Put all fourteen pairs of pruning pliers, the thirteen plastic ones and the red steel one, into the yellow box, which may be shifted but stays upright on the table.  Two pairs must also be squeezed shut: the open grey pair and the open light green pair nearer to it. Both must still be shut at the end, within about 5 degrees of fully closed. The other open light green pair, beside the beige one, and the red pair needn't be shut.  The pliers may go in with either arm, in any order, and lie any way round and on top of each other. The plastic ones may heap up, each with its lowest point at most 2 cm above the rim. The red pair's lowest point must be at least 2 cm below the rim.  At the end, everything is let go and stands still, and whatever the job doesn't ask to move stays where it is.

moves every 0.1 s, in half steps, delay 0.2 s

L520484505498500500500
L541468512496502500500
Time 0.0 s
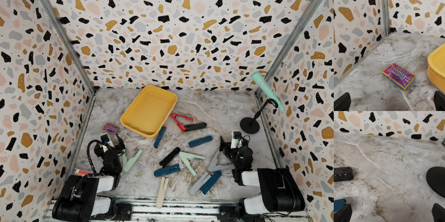C556 R583723356502528596600492501094 L418717352460519590592503540094

L590466527478508507500
L622472537463512512500
L640502536433526522491
L636530527410534531491
L629552517398548538489
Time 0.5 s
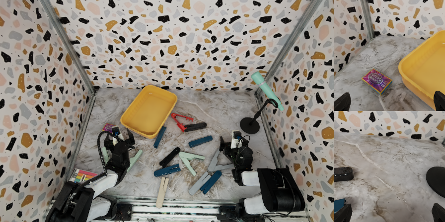C556 R583723356502528596600492501094 L440707360473526593596507526091

L635562511394564540494
L644566500402582535491
L650560498407594529494
L656550495421604518491
L664538499430612510494
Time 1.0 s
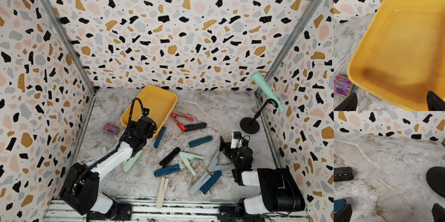C556 R583723356502528596600492501094 L469709371498567574594527478075

L668532497444620499491
L672528497453624491493
L670536495465620480491
L666540493473614473495
L637550484481590475500
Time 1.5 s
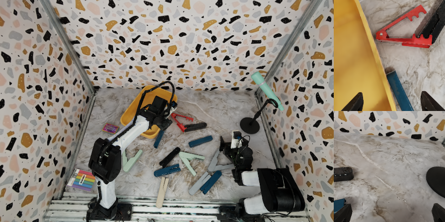C556 R583723356502528596600492501094 L501713379537584539557512419062

L613552480485568479500
L577550472489546485500
L555542479491530488500
L533534486496518492500
L524528495498512492500
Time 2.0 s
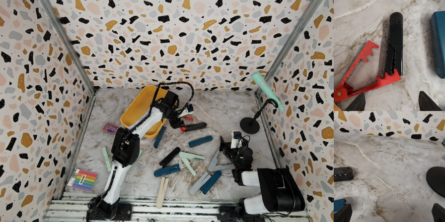C556 R583723356502528596600492501094 L520724379557581512521500402060

L520524499500508494500
L518526497498506494500
L514532493496506496500
L511538489494506498500
L509536489494506498500
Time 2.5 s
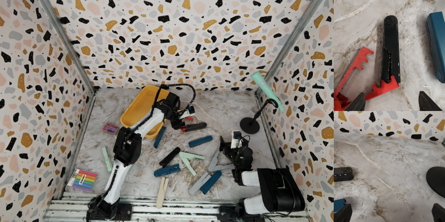C556 R583723356502528596600492501094 L522725380559580513519501402060

L509530489494504498500
L509526489494504498500
L509522489494504498500
L509520489494504498500
L509522489494504498500
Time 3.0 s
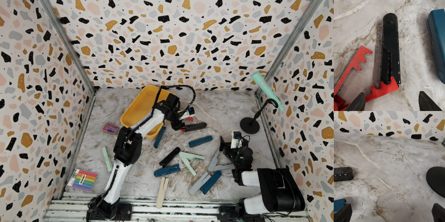C556 R583723356502528596600492501094 L522727380559580512519501402060

L507520490494504498500
L506516492
L502508496
hold
hold
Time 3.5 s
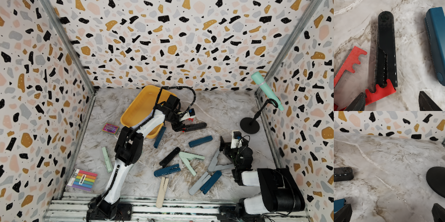C556 R583723356502528596600492501094 L523730379560580509517498402060

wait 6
L514508507
L531520512502496502500
L543536514
L549546513
L545542514
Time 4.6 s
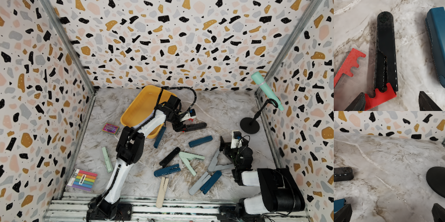C556 R583723356502528596600492501094 L526733379560580508516498401060

L537534520504494500500
L525518523506494500500
L519508521506494500500
L511508513504494502500
L507504512502494502500
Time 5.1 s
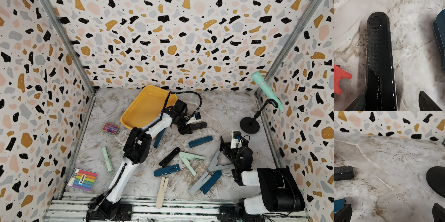C556 R583723356502528596600492501094 L533742380560580507515497401060

L505496512504494502500
L503492512504494500500
L503492512504494502500
L503494512504494502500
L503494510504496502460
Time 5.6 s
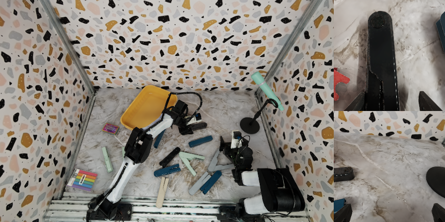C556 R583723356502528596600492501094 L534743380560580508516497401060

L502496506502498500460
L500500502500500500460
L500500502500500500473
L500500502500500500474
L498500500500500500474
